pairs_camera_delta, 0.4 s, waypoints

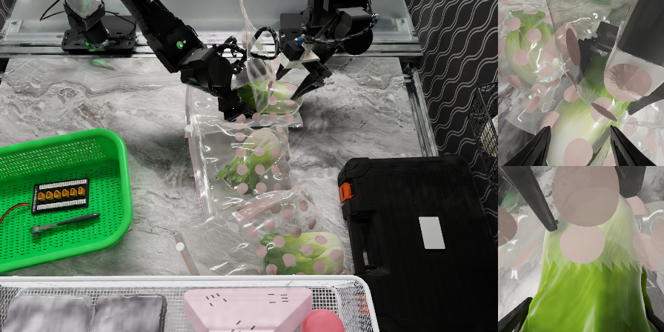R 11 -170 807, 75 19 63, 8 93 -37, 92. L 92 -192 757, -64 64 43, -58 -77 29, 63. Camera 716, 0 -38 -92

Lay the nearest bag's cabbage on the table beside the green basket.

R: position x=+7 y=+0 z=-10 rotation rx=-0.1 ry=+1.5 rz=+0.0 grip=-14 | L: position x=+5 y=-3 z=+13 rotation rx=+3.0 ry=+1.4 rz=-1.7 grip=+1
